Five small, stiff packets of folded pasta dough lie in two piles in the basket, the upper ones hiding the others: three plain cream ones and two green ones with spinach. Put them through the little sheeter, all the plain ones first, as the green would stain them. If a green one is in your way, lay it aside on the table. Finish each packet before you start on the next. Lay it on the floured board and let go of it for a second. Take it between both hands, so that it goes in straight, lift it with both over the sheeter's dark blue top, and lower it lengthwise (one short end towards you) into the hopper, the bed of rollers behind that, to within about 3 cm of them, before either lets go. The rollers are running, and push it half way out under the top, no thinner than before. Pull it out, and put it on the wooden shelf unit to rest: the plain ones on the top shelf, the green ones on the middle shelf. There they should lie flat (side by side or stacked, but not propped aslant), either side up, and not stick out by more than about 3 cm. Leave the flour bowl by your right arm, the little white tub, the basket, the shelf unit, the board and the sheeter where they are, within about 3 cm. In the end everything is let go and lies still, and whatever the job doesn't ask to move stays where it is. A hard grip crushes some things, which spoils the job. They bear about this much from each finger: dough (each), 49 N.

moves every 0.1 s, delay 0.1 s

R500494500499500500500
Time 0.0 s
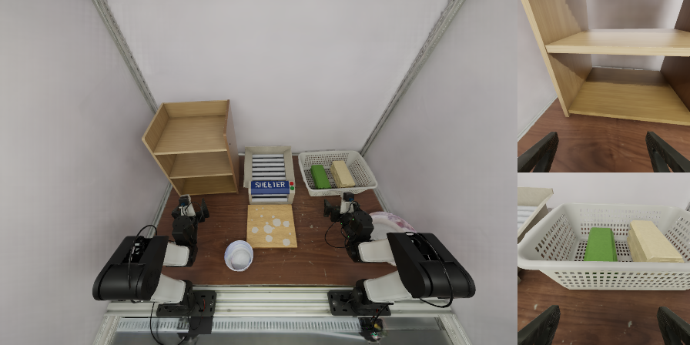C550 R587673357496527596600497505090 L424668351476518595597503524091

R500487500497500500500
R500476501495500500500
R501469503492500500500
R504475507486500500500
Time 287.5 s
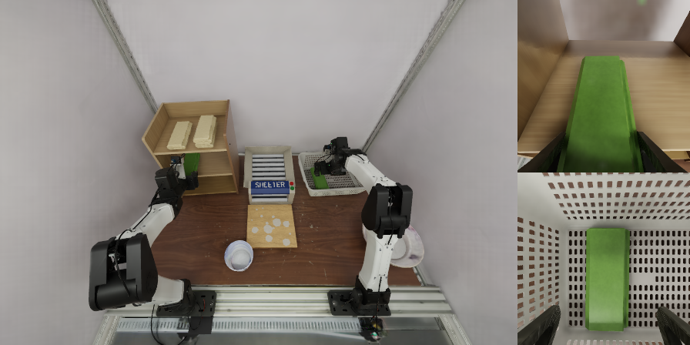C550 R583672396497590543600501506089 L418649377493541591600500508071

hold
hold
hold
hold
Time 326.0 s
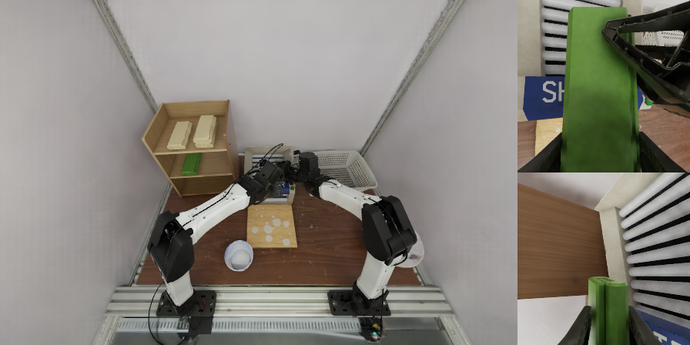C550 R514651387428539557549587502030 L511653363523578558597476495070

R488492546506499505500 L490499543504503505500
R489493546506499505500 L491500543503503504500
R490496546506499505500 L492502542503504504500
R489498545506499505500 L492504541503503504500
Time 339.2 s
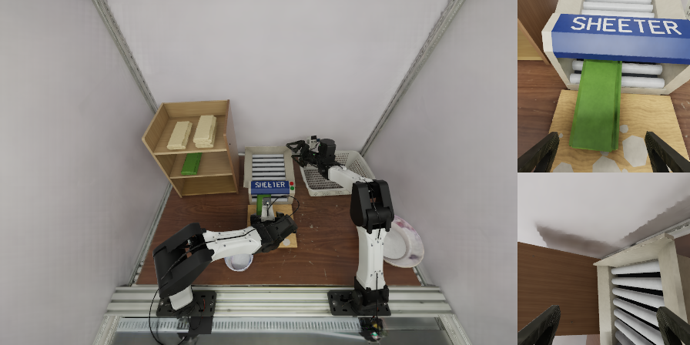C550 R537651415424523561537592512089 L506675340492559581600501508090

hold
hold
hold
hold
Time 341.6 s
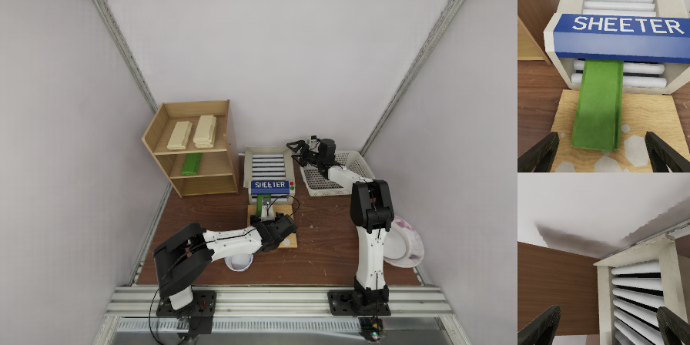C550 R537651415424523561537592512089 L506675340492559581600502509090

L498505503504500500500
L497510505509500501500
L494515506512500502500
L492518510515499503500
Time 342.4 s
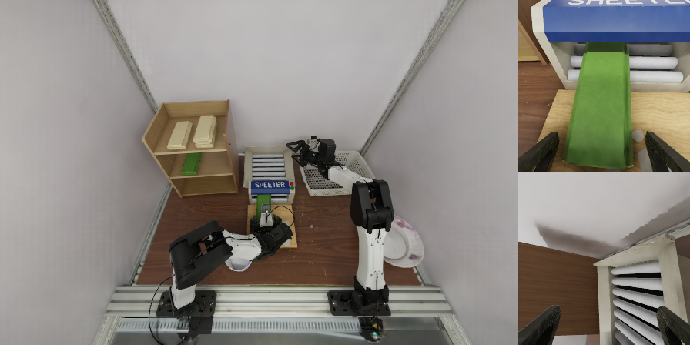C550 R537651415424523561537592512089 L505686343492545589600504507090

L496504517508498498500
L495500511506498499500
L495498506504499500500
L495497503503499500494
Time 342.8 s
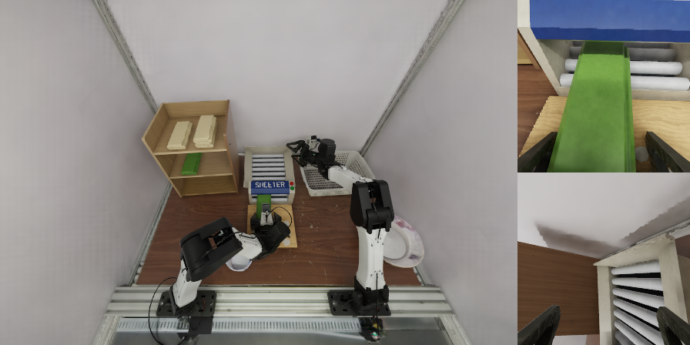C550 R537651415424523561537592512089 L506688347493541591600501507090

L494497502503499500494
L493498502502499501489
L494499501502499500489
L495499501502499500489
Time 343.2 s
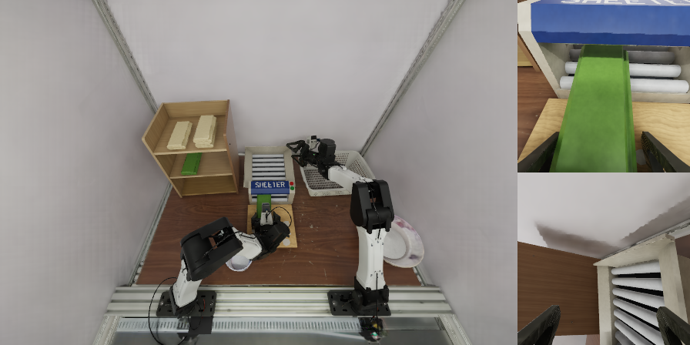C550 R537651415424523561537592512089 L505688347492540591600502508076

L498499500501499500489
L499499500501499500489
L499499500501499500489
L499499500500499500494
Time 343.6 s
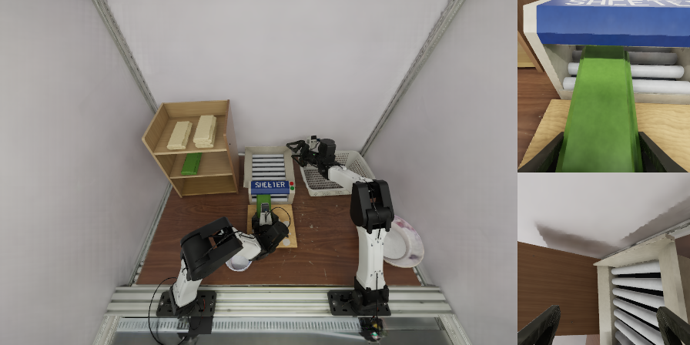C550 R537651415424523561537592512089 L504688347492539592600502508071

L499499500500499500494
L502498495500499500494
L504496491500499500504
L507494483
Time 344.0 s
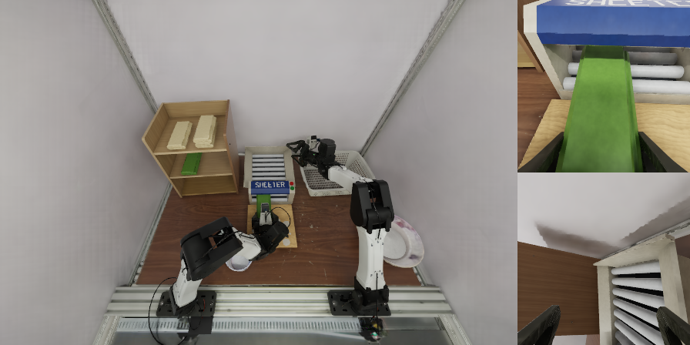C550 R537651415424523561537592512089 L504688347492539592600501508071

L510491476
L515487470
L517485470
L515483476
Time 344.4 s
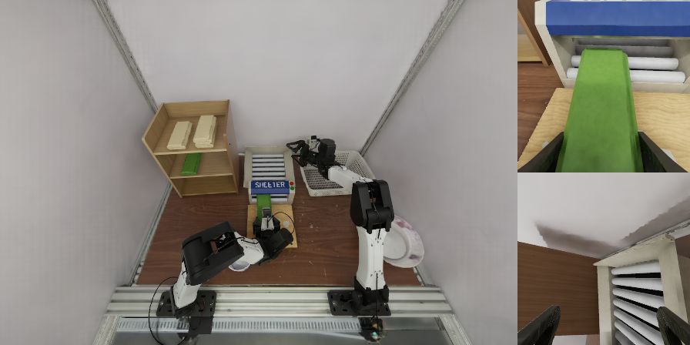C550 R537651415424523561537592512089 L507688339490540591600504509071

L512481481
L510479486502499497500
L510478488502499497500
L509477490503499496500
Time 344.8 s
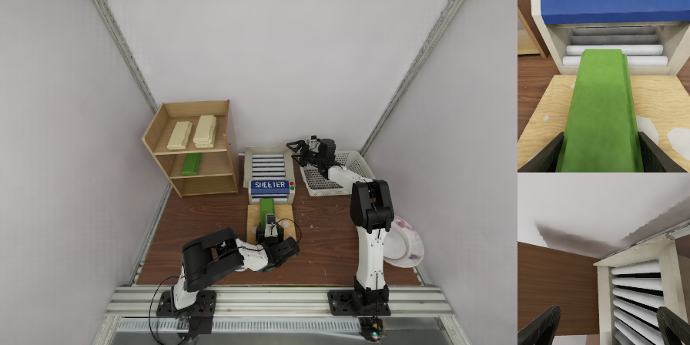C550 R537651415424523561537592512089 L509688333491542590600506507071

L507476493504498496500
L507475495505498496500
L508474495505498496500
L508473495505498495500
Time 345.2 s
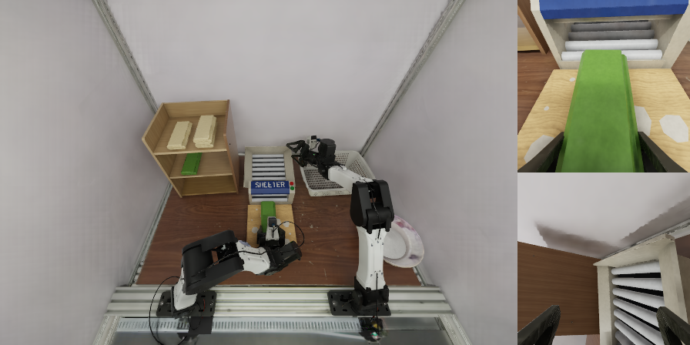C550 R537651415424523561537592512089 L510688330491543590600506507071

L508472495505497495500
L506472498506497495500
L505473501506497495500
L503473502506497496500
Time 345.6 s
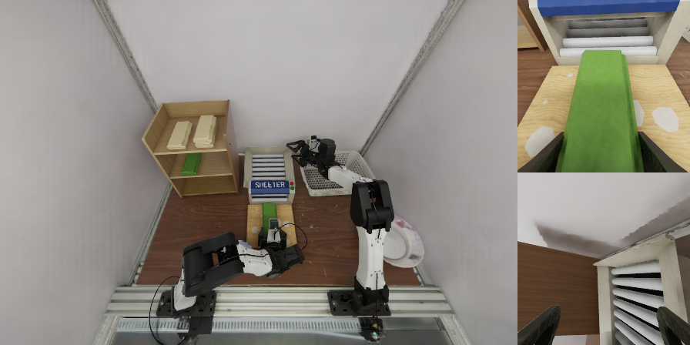C550 R537651415424523561537592512089 L512688328492544589600506506071

L503473503507497496500
L504473503507497496500
L504472504507497495500
L504475503506498496500
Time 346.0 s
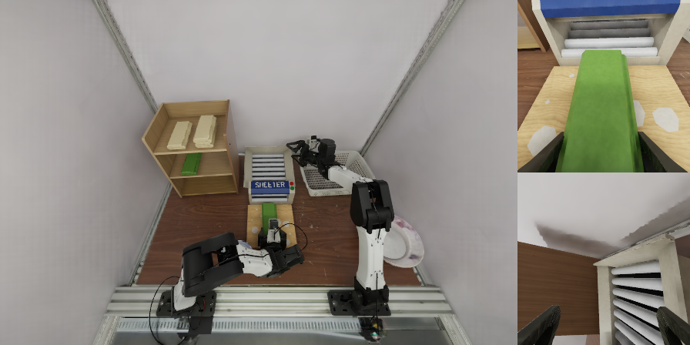C550 R537651415424523561537592512089 L512687328491543590600506507071

L502483502504498497500
L500494501
hold
L499504499
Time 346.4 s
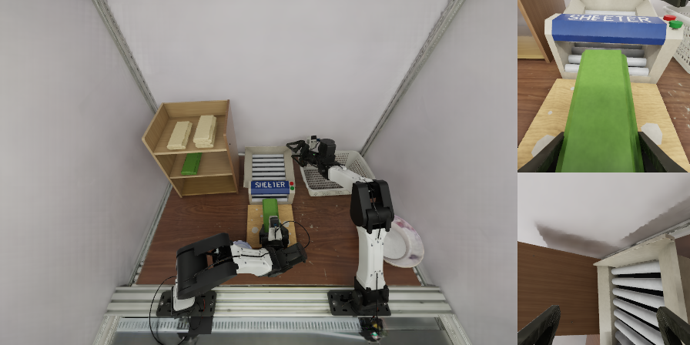C550 R537651415424523561537592512089 L513681329491539592600501510071

L500504499
L500504499
L501503500
L501503500
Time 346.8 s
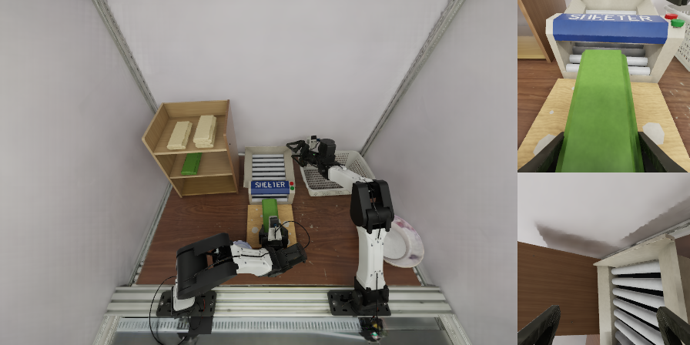C550 R537651415424523561537592512089 L512681329490539592600501510071

L501503500
L501503500
L501503500
L501503500
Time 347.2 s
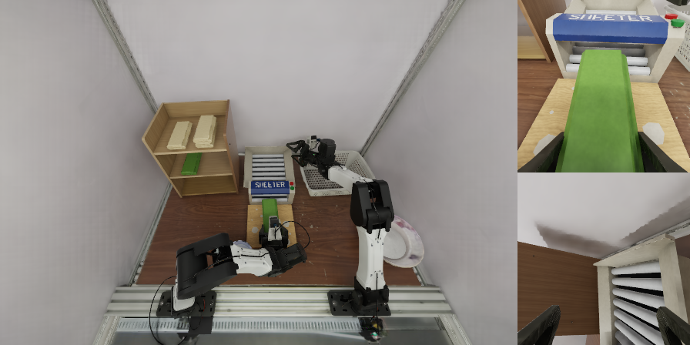C550 R537651415424523561537592512089 L512681329490539592600501510071

L501503500
L501503500
L501503500
L501502500
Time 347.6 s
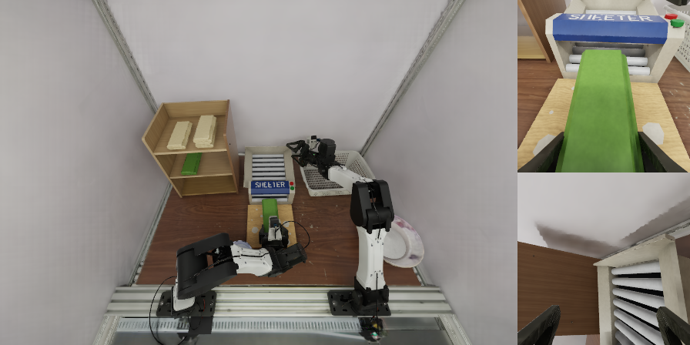C550 R537651415424523561537592512089 L512681329490539592600502510071

L500502500
hold
hold
hold
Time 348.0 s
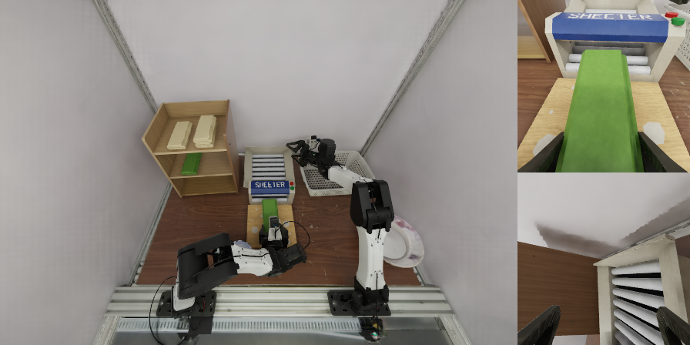C550 R537651415424523561537592512089 L512681329490539592600502510071

hold
hold
L499494499
L498488498
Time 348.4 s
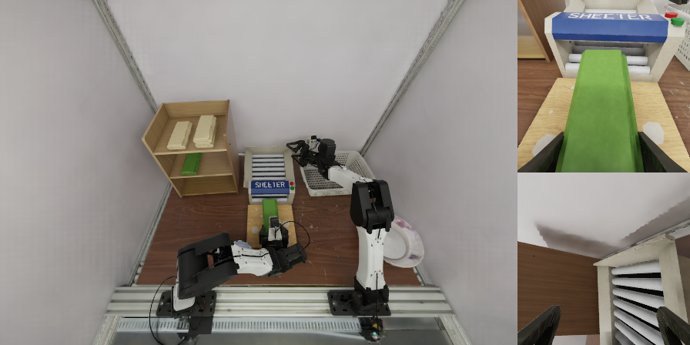C550 R537651415424523561537592512089 L513681329491539592600501510071

L495476497
L493464497499501500500
L489449497
L485440498499500498500
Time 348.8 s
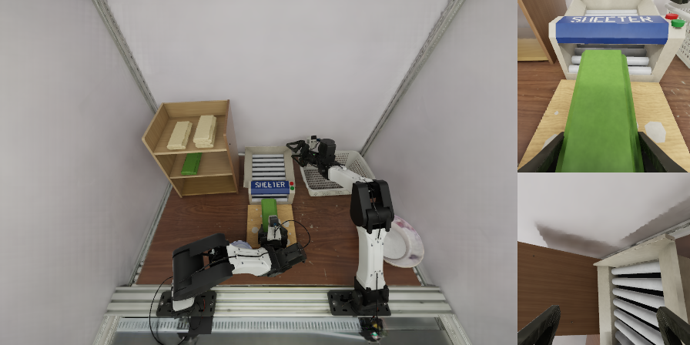C550 R537651415424523561537592512089 L511675328491540591600502509071

L476442499
L468447500497501501500
L460458503497500503500
L455468504496500504500
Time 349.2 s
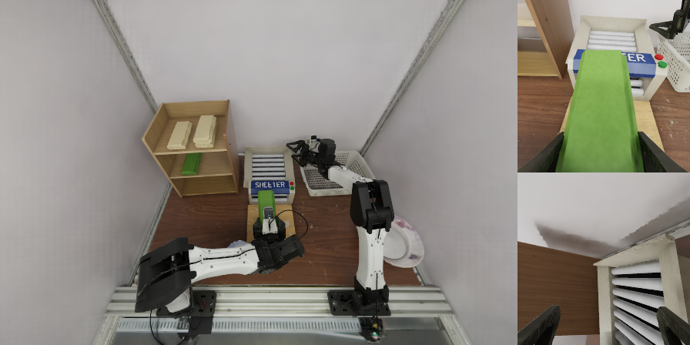C550 R537651415424523561537592512089 L506659329493540591600497509071

L453481503496501505500
L453488503496502505500
L454489504496503504500
L456488506497503503500
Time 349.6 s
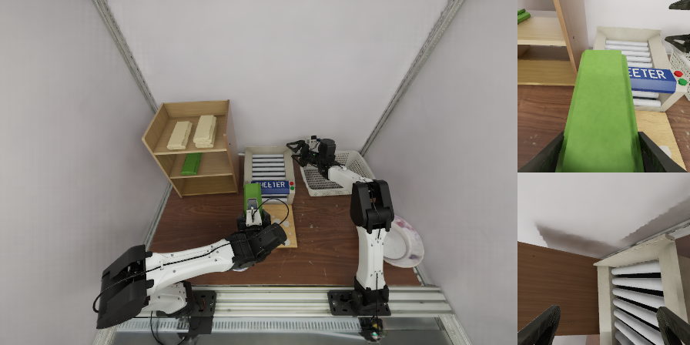C550 R537651415424523561537592512090 L490651331490543590599500511071

L458486507498503501500
L460487507498504501500
L463487507498504500500
L465486508499505499500
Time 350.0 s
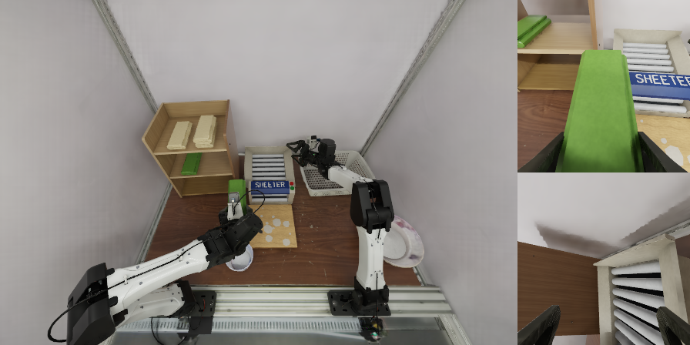C550 R537651415424523561537592512090 L474647334488545589599503512071

L466486508499506498500
L466487507499506498500
L469487508499507498500
L475489508499508498500
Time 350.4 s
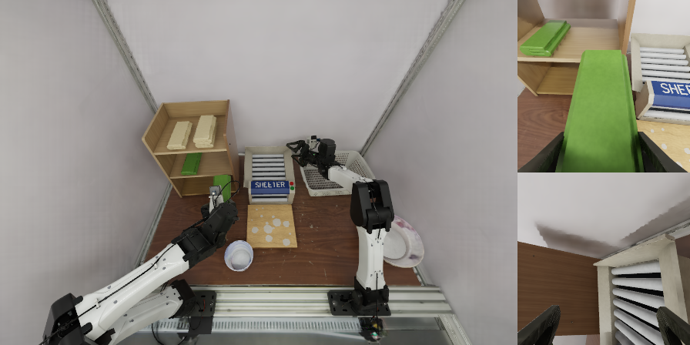C550 R537651415424523561537592512090 L459643337486546588599502515071

L485492507499508499500
L491495507500509498500
L495494507501509498500
L495492508503507497500
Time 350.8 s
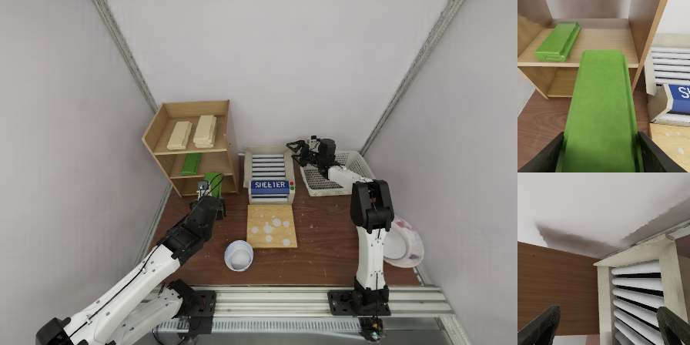C550 R537651415424523561537592512090 L451643340486550586599504513071

L498489508504507496500
L502488507505507496500
L503487507506506495500
L503486508506506495500
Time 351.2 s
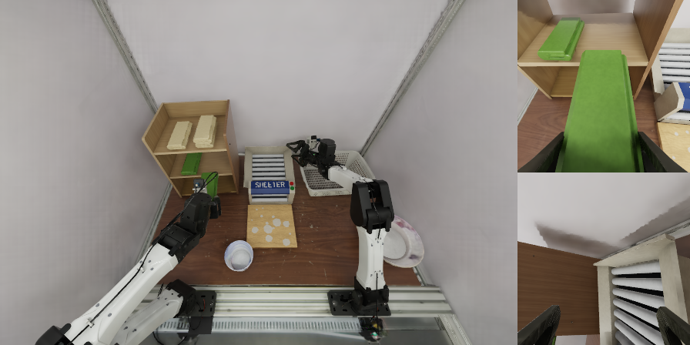C550 R537651415424523561537592512090 L448644341487552585599506512071

L502485509507505495500
L501485511507505495500
L503484511508505495500
L506483510508505495500
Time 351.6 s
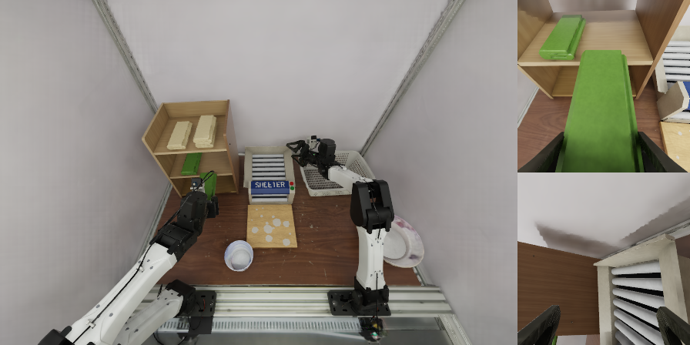C550 R537651415424523561537592512090 L445644342487553584599505512071

L509483509508505496500
L510483508508505496500
L509483508509504495500
L509482508509504495500
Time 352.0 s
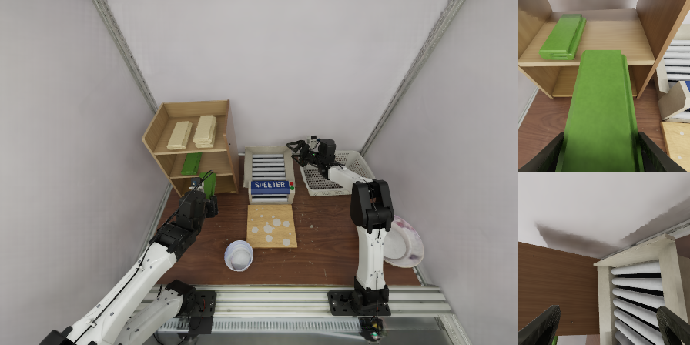C550 R537651415424523561537592512090 L446644342489553584599505510071

L508483507508503496500
L505486506507502497500
L503489504505501498500
L502491502504501498500
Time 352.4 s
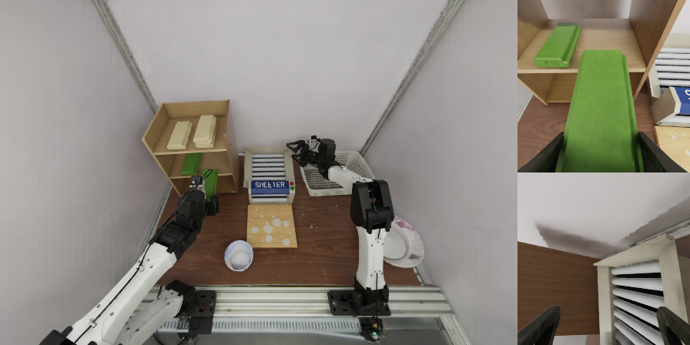C550 R537651415424523561537592512090 L447642344492549587600502508071

L500495500
hold
hold
L499503500
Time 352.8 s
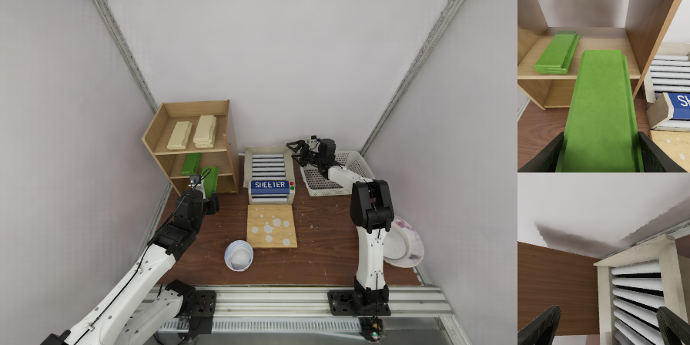C550 R537651415424523561537592512090 L448640344494546588600500507071

L499503500
L499503500
L499503500
L500503500
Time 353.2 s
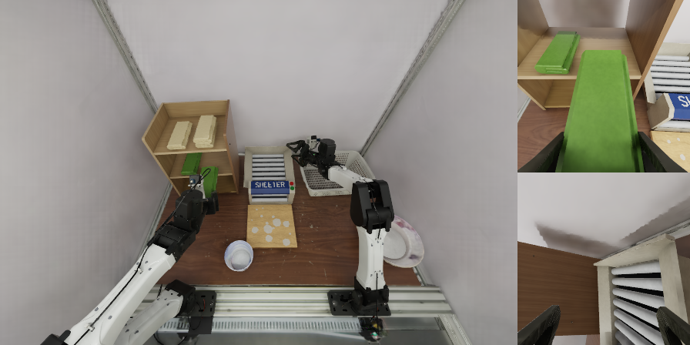C550 R537651415424523561537592512090 L448640344493546588600500507071

L500503499
L500503499
L500503500
L500503499
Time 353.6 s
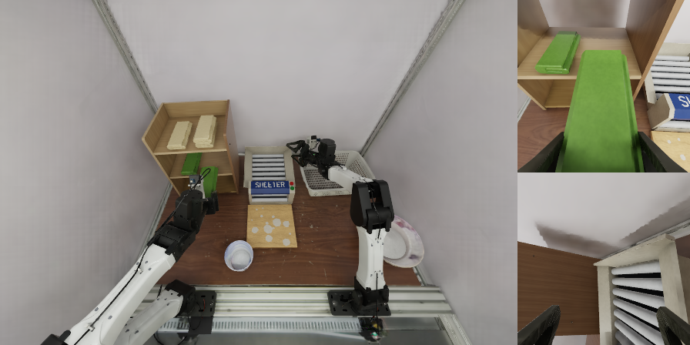C550 R537651415424523561537592512090 L448640344493546588600500507071

L500503499
L500502500
L500502500
hold
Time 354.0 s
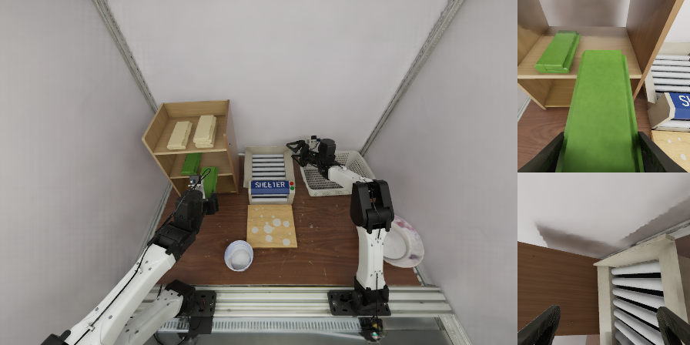C550 R537651415424523561537592512090 L448640344493547588600500507071

hold
hold
hold
hold
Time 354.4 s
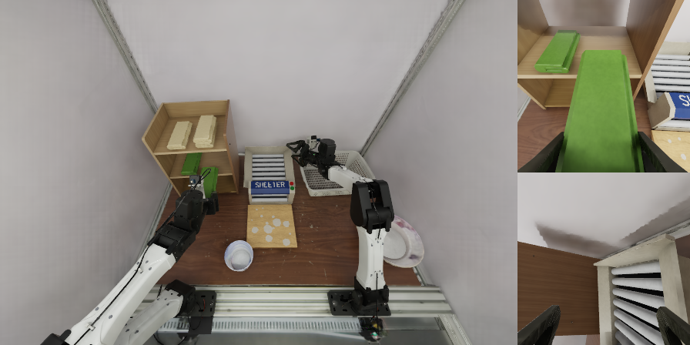C550 R537651415424523561537592512090 L448640344493547588600500507071

hold
hold
L500501506
L499502511
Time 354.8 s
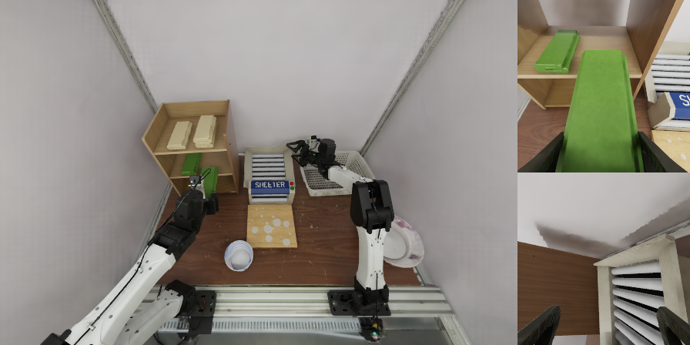C550 R537651415424523561537592512090 L448641344493547588600501507071

L498503521
L498498529
L499492539506500499500
L501485545508501498500
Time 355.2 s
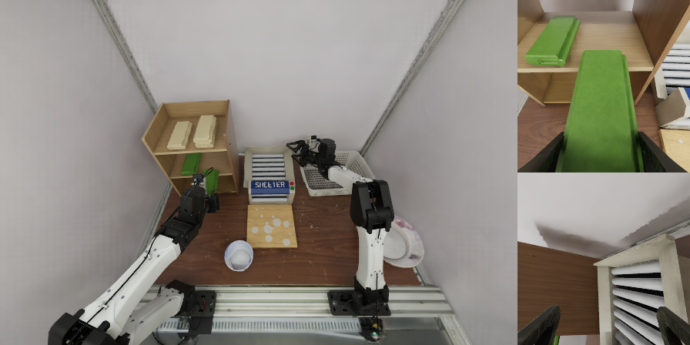C550 R537651415424523561537592512090 L446649350491554584600503509071

L502479550510501498500
L501478550511502498500
L501480547510502498500
L501481542510502498500
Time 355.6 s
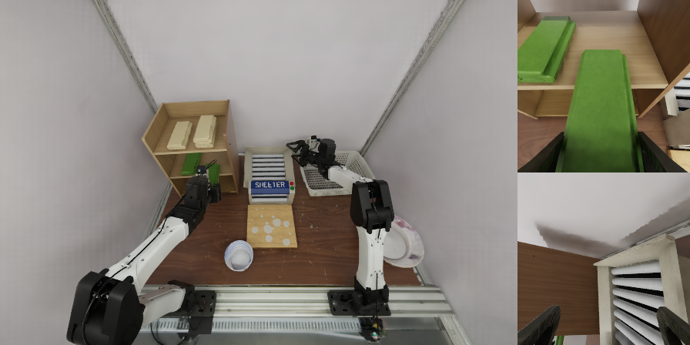C550 R537651415424523561537592512090 L445650363491553585600503509071

L502482536509501498500
L502485530508501498500
L502487525507501498500
L501489521506501498500
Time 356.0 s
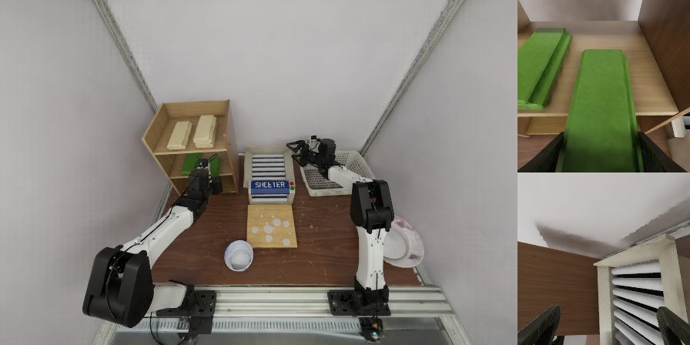C550 R537651415424523561537592512090 L445650371492550586600502508071

L502490518505501499500
L502491515504501499500
L502494513503501499500
L501496513503501499500
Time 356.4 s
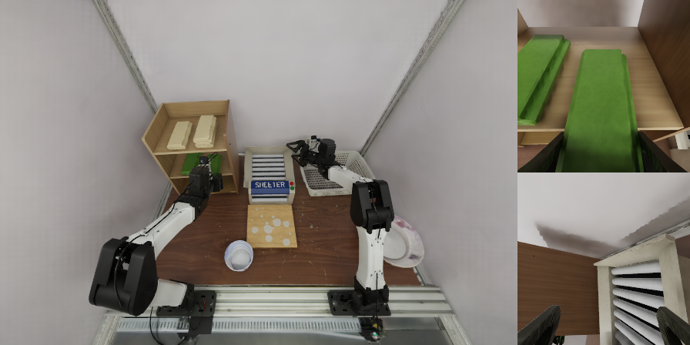C550 R537651415424523561537592512090 L445650375492548587600502508071

L501497513
L501498512
L501498508
L501499506
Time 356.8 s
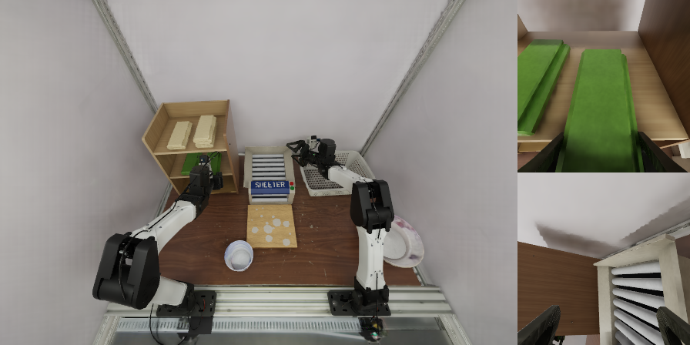C550 R537651415424523561537592512090 L445650377492546588600502508071

L501499504
L501499504
L501499504
L501499504
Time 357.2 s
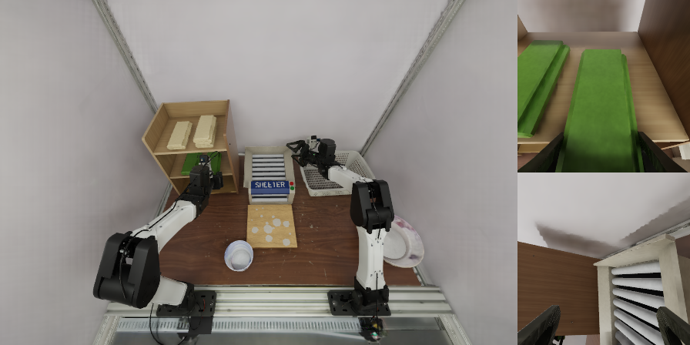C550 R537651415424523561537592512090 L445650377492546588600502508071

L501499504
L501499502
hold
hold
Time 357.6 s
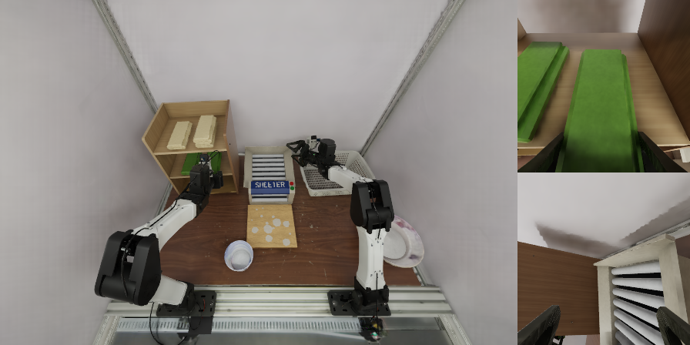C550 R537651415424523561537592512090 L445650378492546589600502508071

hold
hold
L501499500500500499518
L501499500500500499518
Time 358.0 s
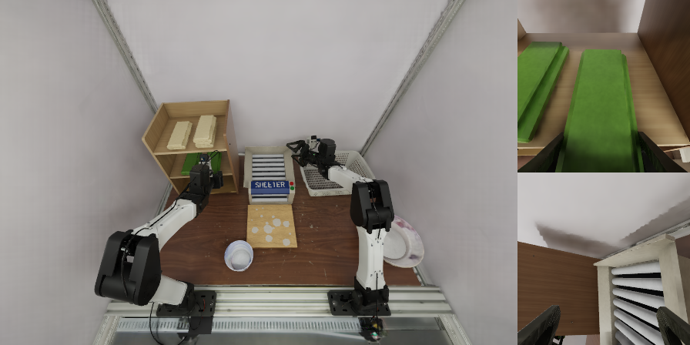C550 R537651415424523561537592512090 L445650378493546589600501508073

L500501499499499500512
L499508496497499501500
L499511495496499501500
L500510495496500501500
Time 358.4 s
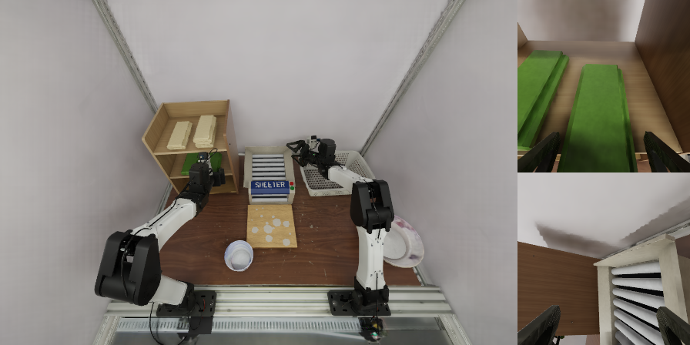C550 R537651415424523561537592512090 L445647380493543590600500508087

L500510495496500501500
L500510496496500501500
L500508493
L500506491499500501500
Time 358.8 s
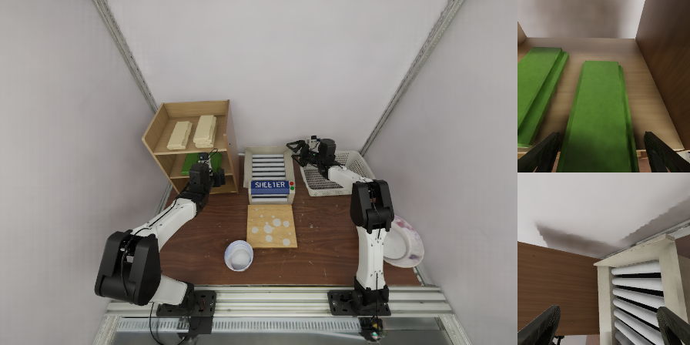C550 R537651415424523561537592512090 L445648379493545589600500508087

L500504486501500501500
L500498482504500501500
L500495476505499501500
L501489475508499501500
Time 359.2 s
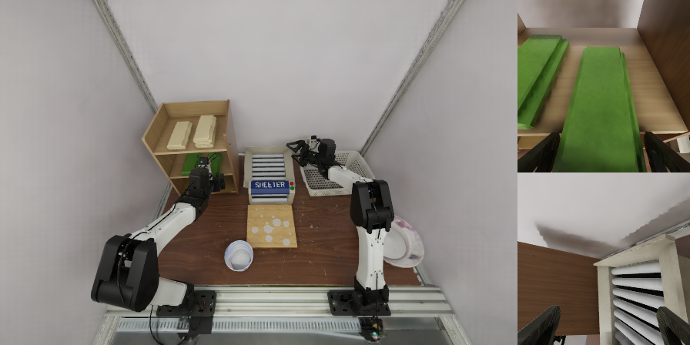C550 R537651415424523561537592512090 L445653373493547588600501507087

L501484476510499500500
L500483478511499500500
L499484484510498500500
L499487488508498500500
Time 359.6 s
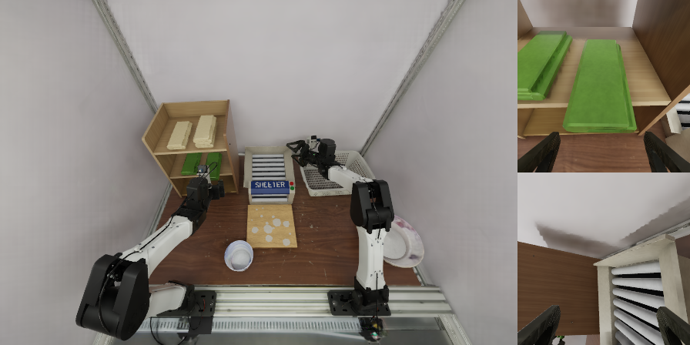C550 R537651415424523561537592512090 L446651365494542591600501507087

L499488494507498500494
L498489497506499500494
L498490499505499500489
L498491500504499500489
